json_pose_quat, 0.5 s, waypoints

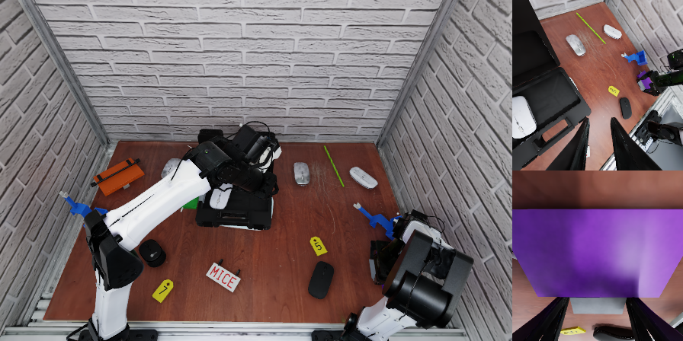R 202 -421 18, 1 10 -99, -99 11 0, 75. L 329 -88 259, 29 -52 -80, -58 -76 28, 32. Camera -119 -43 881, 63 -1 -77, 0 -100 2
{"right": {"position": [0.202, -0.421, 0.018], "rotation": [0.039, -0.668, 0.742, 0.033], "gripper": 0.075}, "left": {"position": [0.329, -0.088, 0.259], "rotation": [0.221, 0.911, -0.265, 0.226], "gripper": 0.032}}

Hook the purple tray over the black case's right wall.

{"right": {"rotation": [0.040, -0.667, 0.743, 0.032], "gripper": 0.050}, "left": {"gripper": 0.031}}
